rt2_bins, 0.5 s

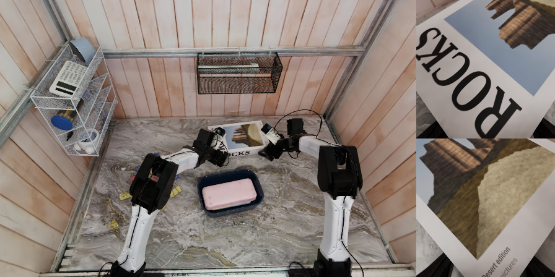R 534 -217 19, 44 53 -73, 76 -65 0, 73. L 515 5 24, 56 -45 -70, -63 -78 0, 87. Camera -118 60 886, 64 -1 -77, -3 -100 -1

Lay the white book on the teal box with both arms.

0 125 129 157 128 125 129 51 124 129 150 129 129 130 6
